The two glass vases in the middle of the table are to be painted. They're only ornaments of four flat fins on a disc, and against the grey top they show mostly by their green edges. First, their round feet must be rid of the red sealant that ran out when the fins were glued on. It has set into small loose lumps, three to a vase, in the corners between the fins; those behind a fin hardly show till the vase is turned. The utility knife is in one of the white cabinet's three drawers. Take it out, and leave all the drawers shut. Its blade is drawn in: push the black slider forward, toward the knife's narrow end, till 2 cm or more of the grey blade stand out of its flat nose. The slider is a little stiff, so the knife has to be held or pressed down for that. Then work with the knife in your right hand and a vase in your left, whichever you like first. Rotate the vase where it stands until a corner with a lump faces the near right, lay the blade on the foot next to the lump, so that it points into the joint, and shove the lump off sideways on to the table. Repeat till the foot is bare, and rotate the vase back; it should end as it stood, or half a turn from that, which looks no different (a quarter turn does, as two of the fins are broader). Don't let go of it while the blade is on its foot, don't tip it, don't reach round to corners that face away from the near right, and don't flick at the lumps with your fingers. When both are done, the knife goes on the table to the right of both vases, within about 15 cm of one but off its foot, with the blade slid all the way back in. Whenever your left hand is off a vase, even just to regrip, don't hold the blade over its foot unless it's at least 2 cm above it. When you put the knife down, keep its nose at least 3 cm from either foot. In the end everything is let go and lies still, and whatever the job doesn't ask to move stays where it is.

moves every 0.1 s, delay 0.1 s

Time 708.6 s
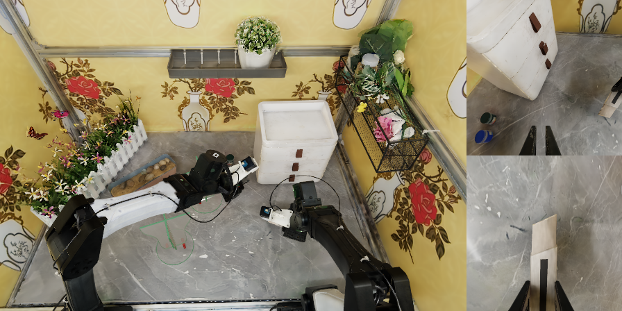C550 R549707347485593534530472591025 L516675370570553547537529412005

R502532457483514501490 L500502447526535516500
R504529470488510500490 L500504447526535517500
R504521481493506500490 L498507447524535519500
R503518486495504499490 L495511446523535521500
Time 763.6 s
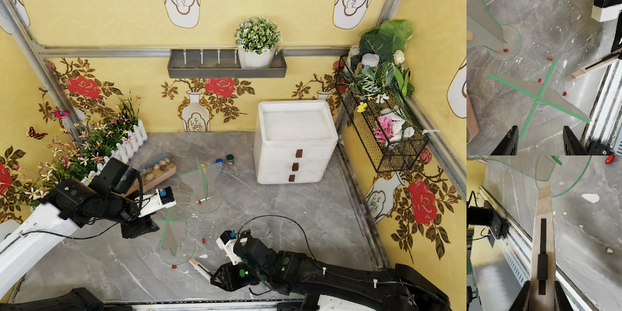C550 R493701305425566501561568541025 L453667332538590523540506408043

L503500502493449492500
L503501503494448492500
L502502504496447491500
L503503505497447491500
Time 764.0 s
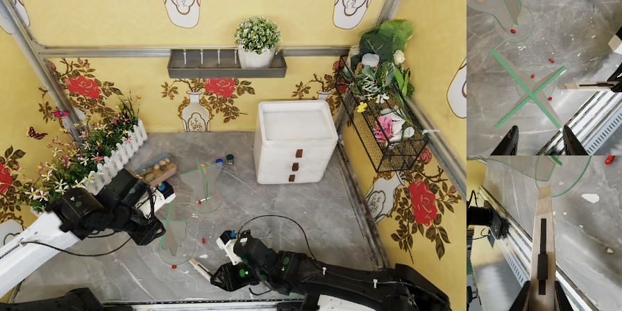C550 R493701305425566501561568541025 L455668329533590527571495430043

L501503506499452492500
L500501508500457493500
L499501509502465495500
L499501510502472497500
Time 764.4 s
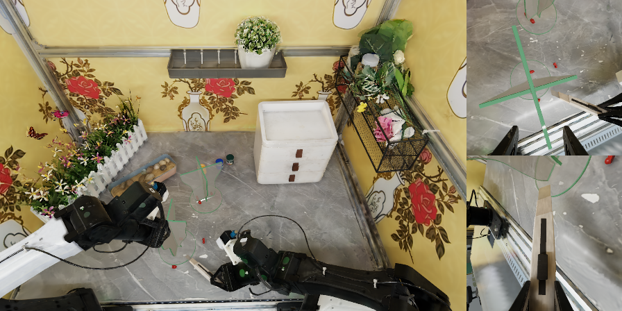C550 R493701305425567501561568541025 L457670327525590535594486470043

L498501509503480498500
L498501509503485499500
L498499508504490500500
L498499508504494501500
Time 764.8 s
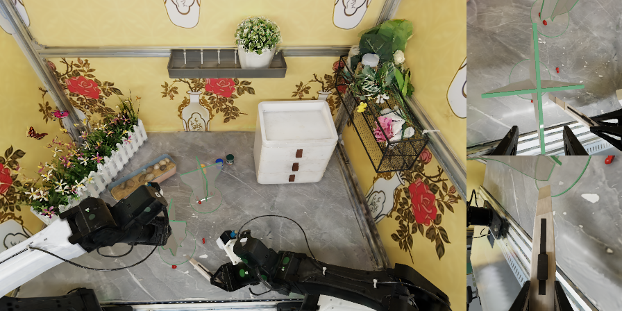C550 R493701305425567501561568541025 L458671327521590538598482488043

L498499508504496502500
L498500508504497503500
L498500508504498503500
L499499507504499502500
